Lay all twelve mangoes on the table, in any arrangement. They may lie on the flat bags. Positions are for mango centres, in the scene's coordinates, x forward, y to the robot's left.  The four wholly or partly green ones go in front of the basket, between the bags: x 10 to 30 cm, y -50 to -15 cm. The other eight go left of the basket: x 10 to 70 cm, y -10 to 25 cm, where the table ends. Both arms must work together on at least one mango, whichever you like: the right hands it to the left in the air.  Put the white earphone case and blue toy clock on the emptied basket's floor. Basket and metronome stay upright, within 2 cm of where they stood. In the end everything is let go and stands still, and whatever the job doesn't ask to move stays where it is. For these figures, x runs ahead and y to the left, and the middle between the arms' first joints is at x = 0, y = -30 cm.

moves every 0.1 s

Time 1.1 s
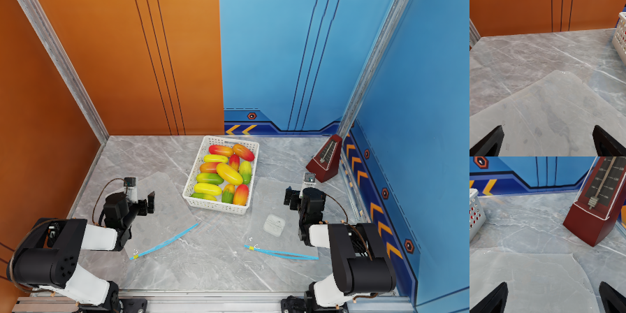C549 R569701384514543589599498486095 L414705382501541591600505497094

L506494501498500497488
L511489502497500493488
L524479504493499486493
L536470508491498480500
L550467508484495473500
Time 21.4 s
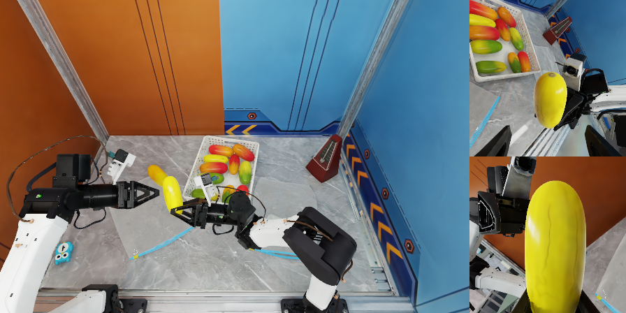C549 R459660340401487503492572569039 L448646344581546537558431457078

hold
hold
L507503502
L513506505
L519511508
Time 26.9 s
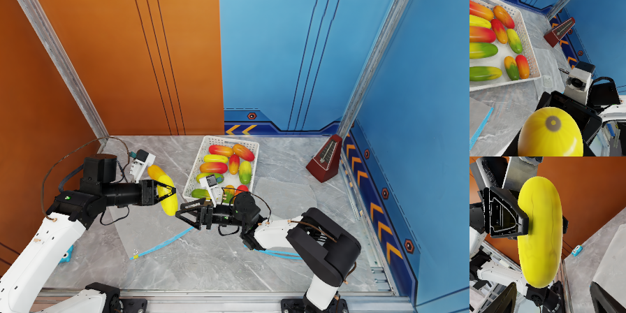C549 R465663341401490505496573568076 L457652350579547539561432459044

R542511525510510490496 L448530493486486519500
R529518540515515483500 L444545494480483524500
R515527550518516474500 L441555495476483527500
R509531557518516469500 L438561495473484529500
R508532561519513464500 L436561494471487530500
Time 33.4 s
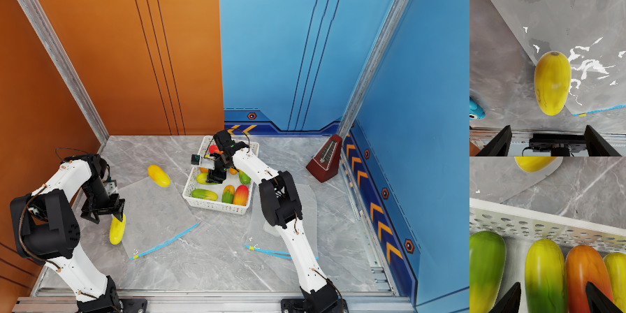C549 R476710407445582519504480598068 L396702350503597477599499511078

R499536495497497499500 L501496498
R500533493495498498500 L501496499
R500528493495498498500 L500496500
R501526493495499498500 L500497501
R501525492495499498500 L500498502
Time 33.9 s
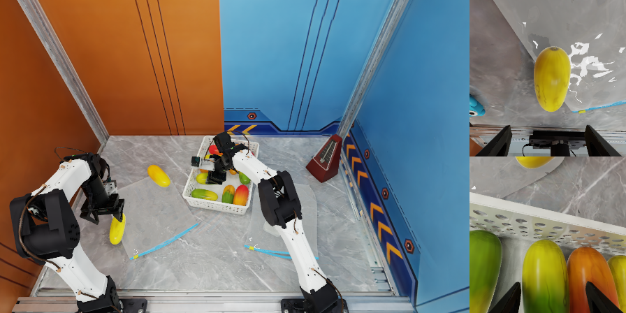C549 R475712408445581519503479598068 L396701349503597476599499511078

R501525492495499498500
R502525492495499498500
R503523492495499497500
R504521493495500497500
R505520493495501496500
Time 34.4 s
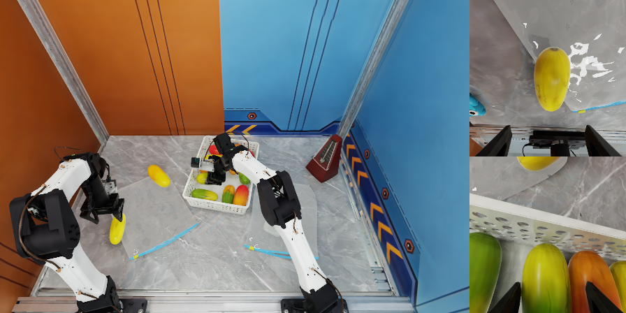C549 R474713407443580518501478598068 L396701350503597476599499511078

R506520493495501496500
R506520493495501496500
R506520493495501496500
R506512492496501496500
R506503492497501497500
R507492492497501498500
R507481492498501498500
R507469491497501497500
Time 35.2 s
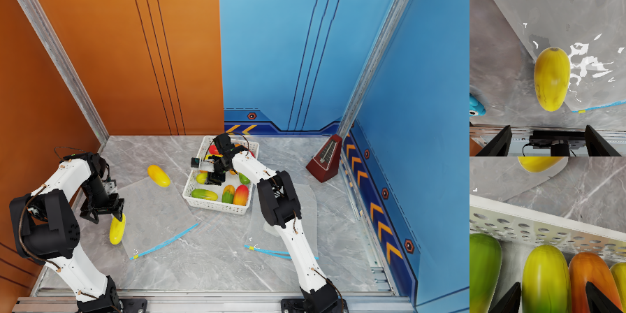C549 R474713407442580517500479598068 L396701350503597476599499511078

R507456492496502496500
R507452494497502496500
R504455498499502497500
R506475495498502497500
R506490494497502497500
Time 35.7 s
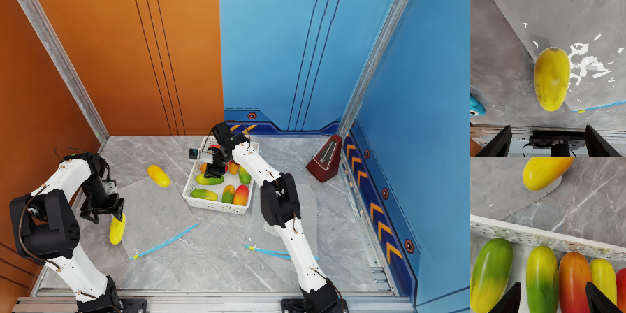C549 R475701406444581516500481598068 L396701350503597476599499511078

R506496495497502497500
R504494498
R503491500
R502487502
R501485503
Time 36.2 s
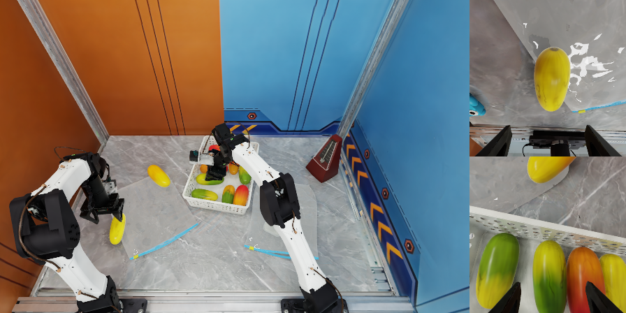C549 R476702405446583513500485599068 L396701350503597476599499511078

R500488502
R500491501
R500491501
R500491501
R500491501
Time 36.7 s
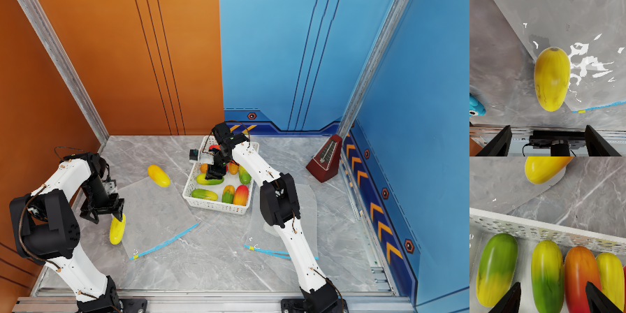C549 R476702405447584514501484599068 L396701350503597476599499511078

R500493500
R500494500
R500494500
R500494500
R500495500
R500497500
hold
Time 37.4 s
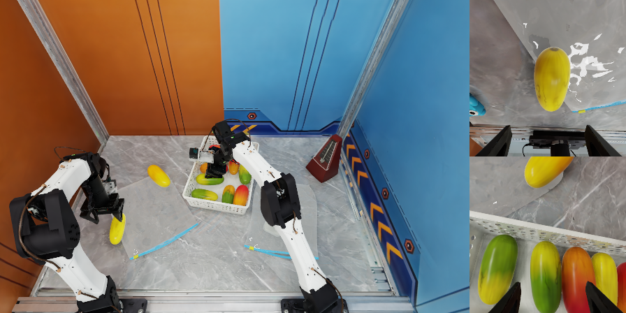C549 R476699405446583515501483598068 L396701350503597476599499511078

R500503500
R500504500
R500504500
R500504500
R500503500
R500503500
R502502491495500499500
R504502482490501499500
R507500465481503497500
R509498451474504497500
R509494448473505497500
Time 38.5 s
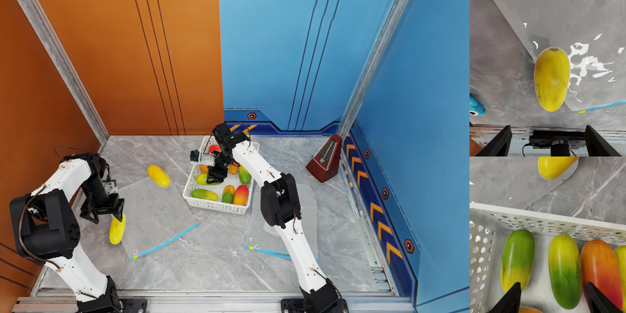C549 R478701398450586504504498600068 L396701350503597476599499511078

R508490449475505497500
R505490463482503498500
R503493476488502499500
R502496485492501500500
R501496490495501500500
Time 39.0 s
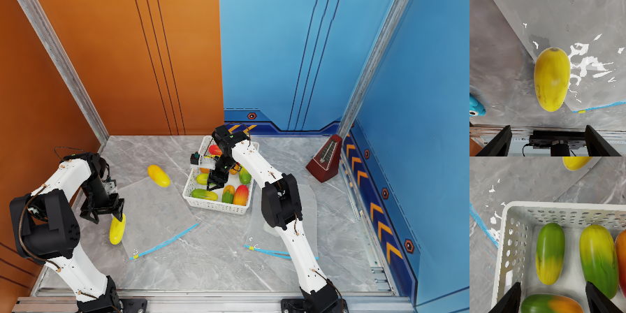C549 R480699389452587493508513599068 L396701350503597476599499511078

R500496492496500501500
R500496493496500501500
R500496494
R500496496
R499496499
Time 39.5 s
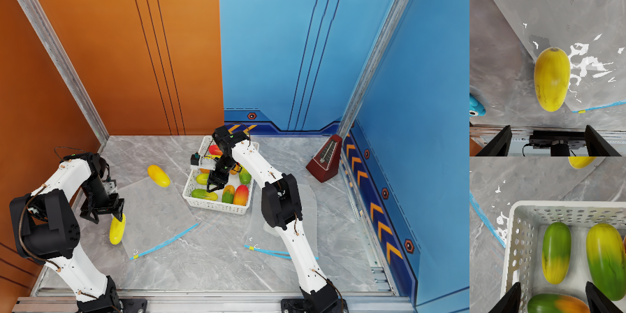C549 R480699387452587489508517598068 L396701350503597476599499511078

R499496501
R499496502
R499497502
R499498502
hold
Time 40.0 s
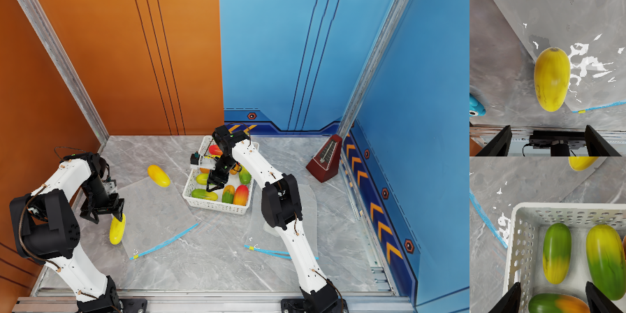C549 R480698387451587489508517598068 L396701350503597476599499511078

hold
hold
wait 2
R497509500
R494517501501499499500
R489529500
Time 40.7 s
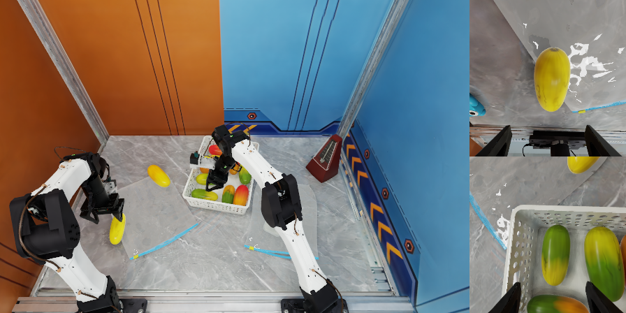C549 R479699387451586490508516598068 L396701350503597476599499511078

R485540500500499497500
R486545501
R488549504
R493553504499501496500
R497554504498501496500
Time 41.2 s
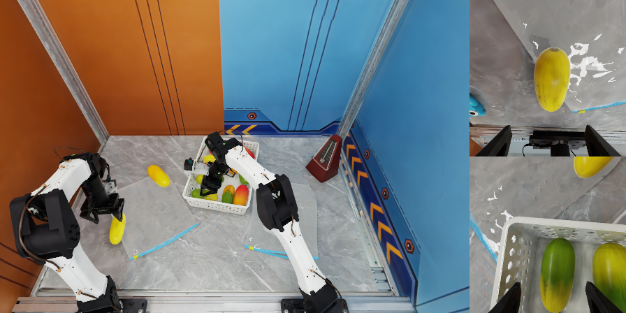C549 R473706386450586491506514599068 L396701350503597476599499511078

R498550504498501496500
R498546504499501496500
R499540502499501496500
R501535500498501496500
R503532500498501495500
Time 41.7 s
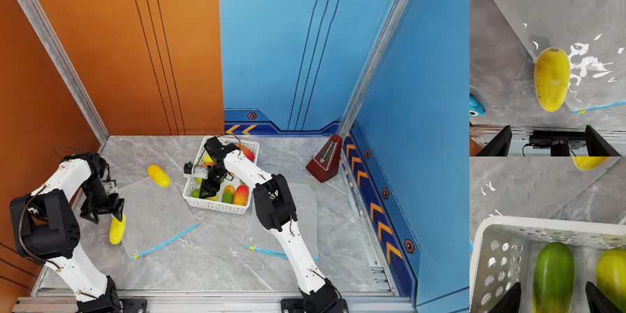C549 R471711387449586492506513599068 L396701350503597476599499511078

R503530500497501495500
R504530499497500495500
R504530499497500495500
R503524499498500496500
R502513500
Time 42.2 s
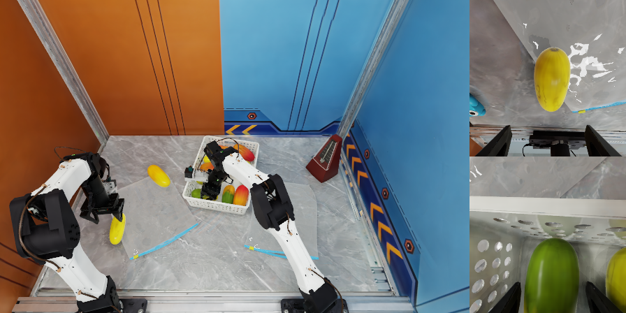C549 R472718387452587490507515599068 L396701350503597476599499511078

R501503500
hold
hold
hold
hold
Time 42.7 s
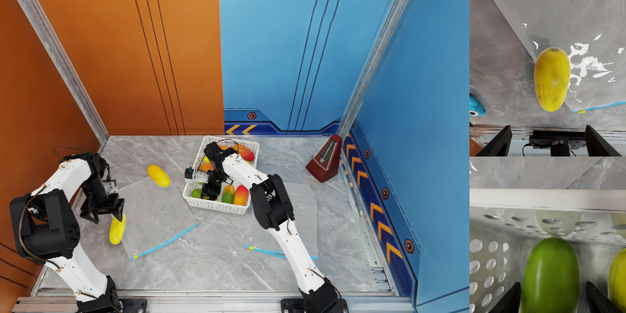C549 R473719387453588490507515599068 L396701350503597476599499511078

hold
R500498500
R500498500
R500497500
R500498500
R500497500
R500497500
R499497501
R499497501
R499497501
R499497501
R499497501
R499497501500500501468
R499497501500500501468
R499497501500500501484
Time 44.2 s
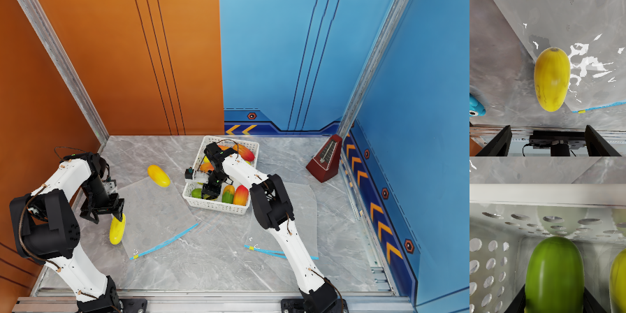C549 R473719387453588490507515599048 L396701350503597476599499511078

R499497501500500501489
R499497500500500500489
R499498500500500500490
R503489498
R507480495
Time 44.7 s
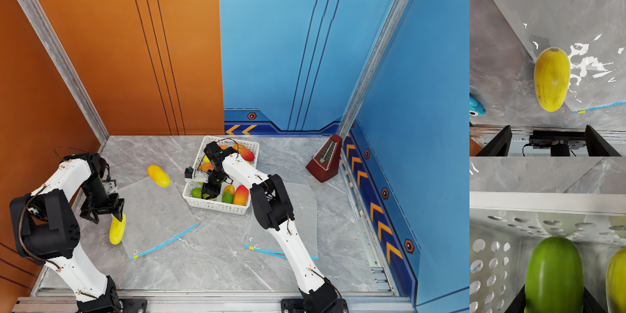C549 R473718387453588490507515599047 L396701350503597476599499511078

R512466492
R515452489
R521437486
R527431484
R530435477499504498490
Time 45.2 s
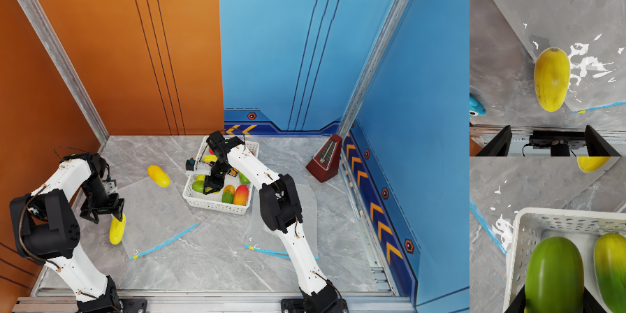C549 R477699383452587491506513599047 L396701350503597476599499511078

R529440471498507497490
R520461457498515494490
R513482448498523492490
R505510441500531492490
R494524445504535495490
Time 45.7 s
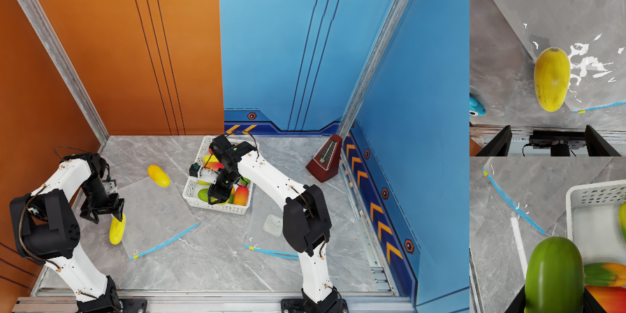C549 R485688361459591496525515596047 L396701350503597476599499511078

R491540460507536500490
R489548477510536504490
R486549497510529507490
R484546510510523507490
R482532521510516508490
